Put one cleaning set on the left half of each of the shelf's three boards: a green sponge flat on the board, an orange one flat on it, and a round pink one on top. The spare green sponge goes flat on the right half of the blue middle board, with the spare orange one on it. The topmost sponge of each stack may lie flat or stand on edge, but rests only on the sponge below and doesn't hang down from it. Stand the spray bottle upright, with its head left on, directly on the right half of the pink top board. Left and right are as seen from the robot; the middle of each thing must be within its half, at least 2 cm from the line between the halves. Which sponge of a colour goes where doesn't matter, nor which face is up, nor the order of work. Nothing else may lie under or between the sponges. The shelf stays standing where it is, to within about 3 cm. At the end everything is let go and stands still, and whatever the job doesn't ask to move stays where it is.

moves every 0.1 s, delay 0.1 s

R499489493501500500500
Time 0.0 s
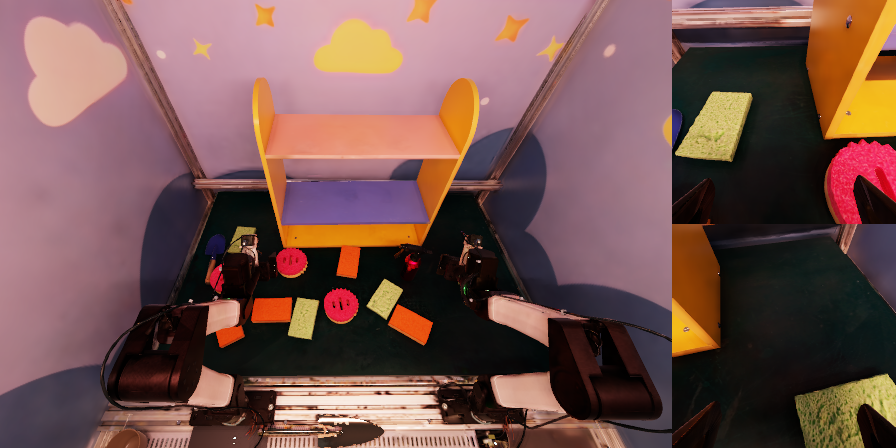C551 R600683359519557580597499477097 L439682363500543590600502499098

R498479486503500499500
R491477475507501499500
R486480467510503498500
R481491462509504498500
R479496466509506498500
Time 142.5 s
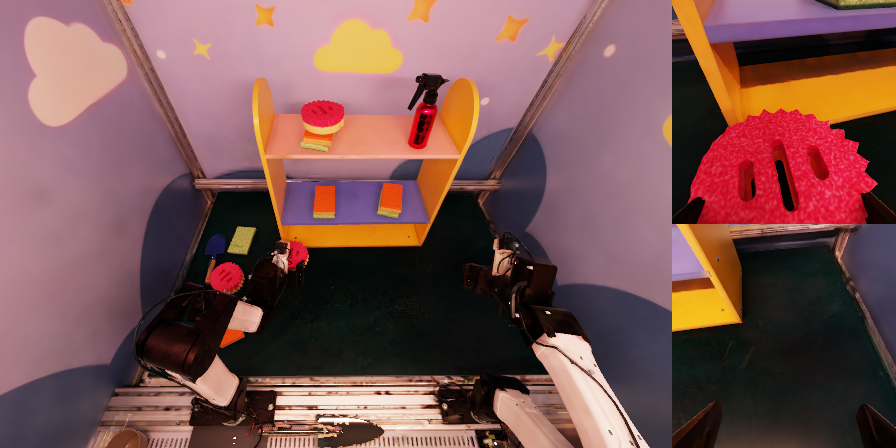C551 R601659337511562577599500486097 L464685362521537591597500477084

L499501498
L500497499
L501495500
L501495500
L501498501
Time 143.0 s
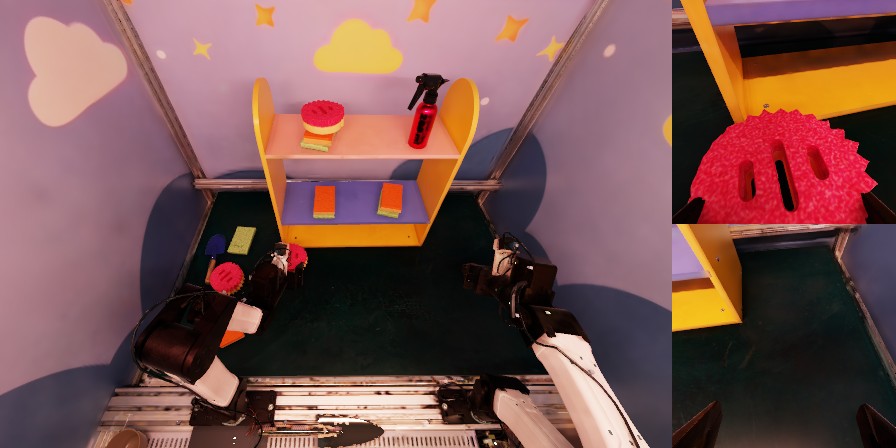C551 R601659337511562577599500486097 L463687361520539590598500479084

hold
hold
L506481496502500499490
L512463492503499499490
L519442492505499498490
L520435495505497499490
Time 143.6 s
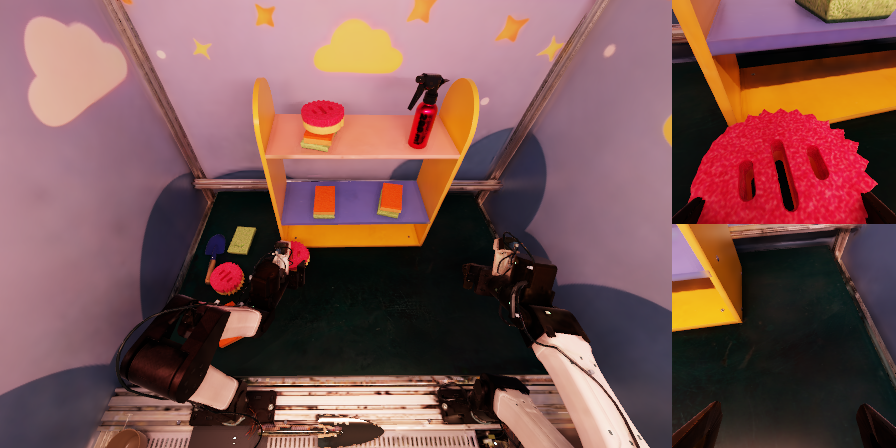C551 R601659337511562577599500486097 L467679359521535591597500477084

L520438505503495499490
L520443511501494500490
L520450521500493501490
L520453528501493501490
L519467535500493502490
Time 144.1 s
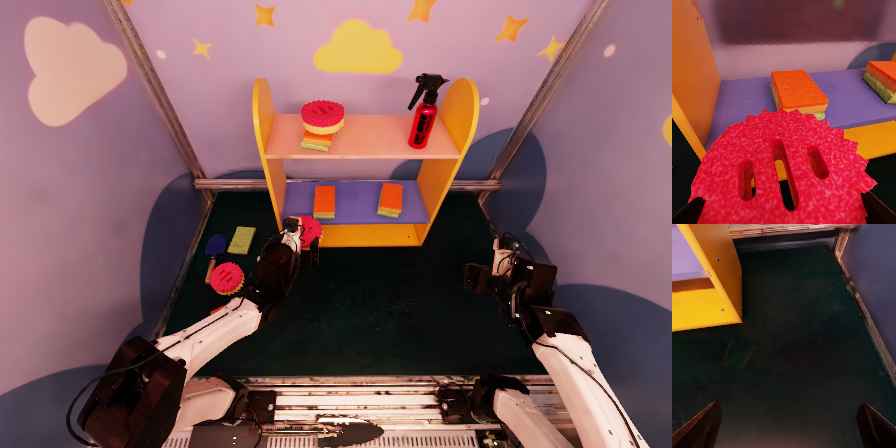C551 R601659337511562577599500486097 L478650362521523595598498479084

L517484539497494502490
L516495540496495503490
L510499529496497502490
L509500530496498502490
L508502535494498501490
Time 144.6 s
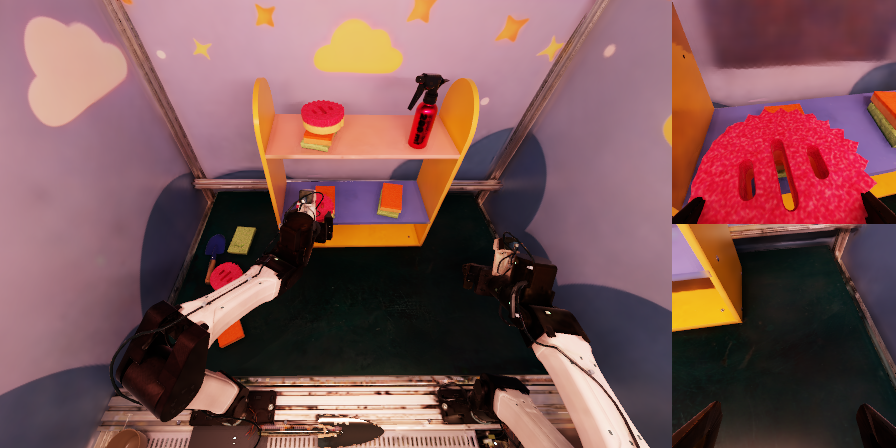C551 R601659337511562577599500486097 L486642376516524596599500484084

L510504544493499501490
L507506536493499501490
L503511531493500502490
L504512527493501501490
L505511528494501501490
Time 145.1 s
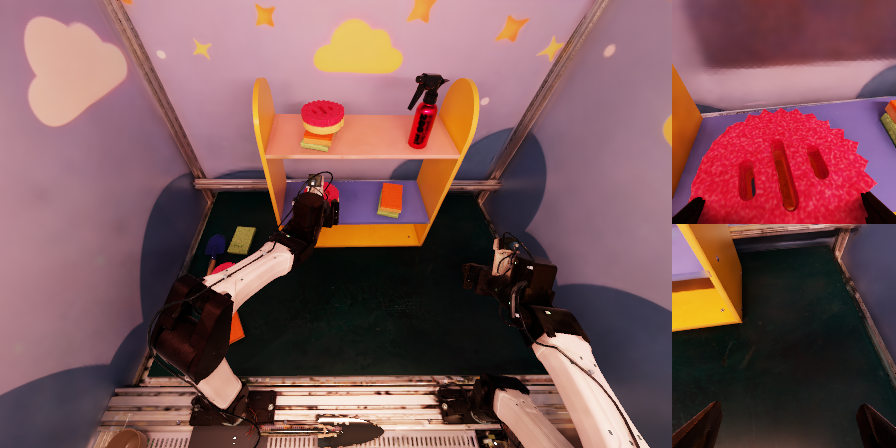C551 R601659337511562577599500486097 L489643388513530594599500486084

L504511525494501501490
L503510520495501501490
L502507515496501500490
L501507513497501500490
L501507512
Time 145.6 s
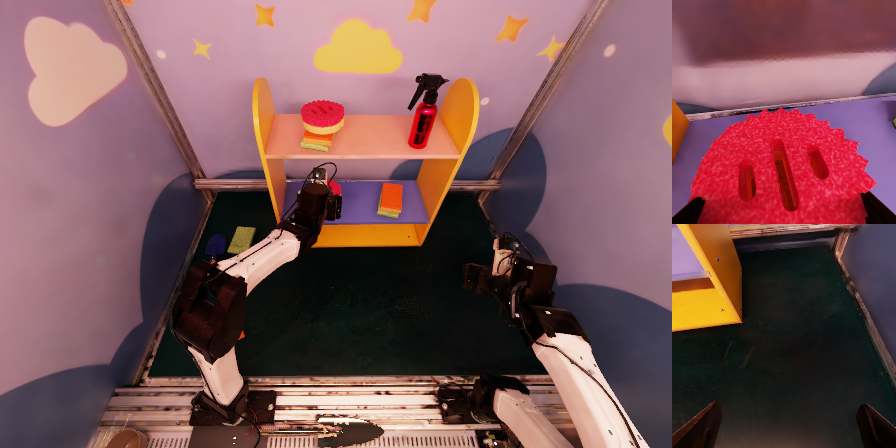C551 R601659337511562577599500486097 L491646395513535593599501485084

L501507513
L501507514
L500506514
L500505513
L500502511
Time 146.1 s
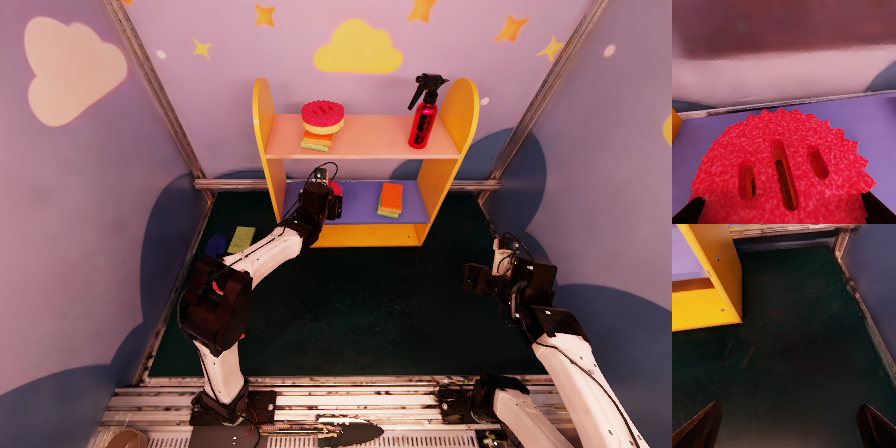C551 R601659337511562577599500486097 L491649397513537592599501485084

L501499510
L501497509
L500497508
L500498508
L500498508
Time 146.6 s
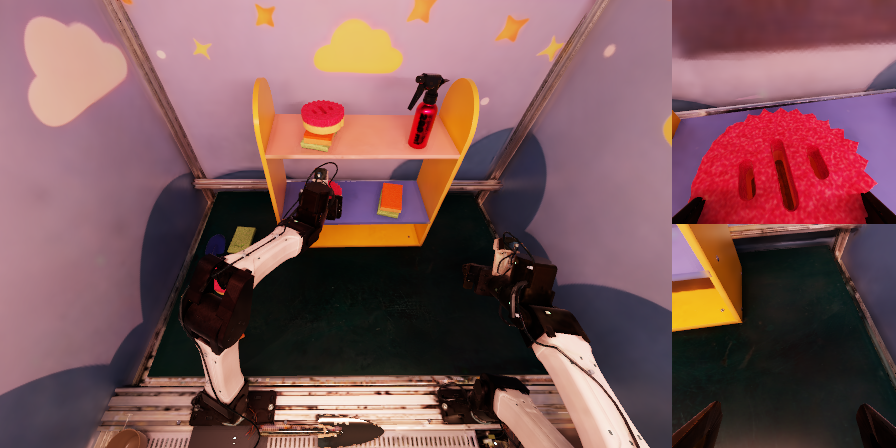C551 R601659337511562577599500486097 L491650398513537592599501485084

L500498507
L500500504
hold
hold
hold
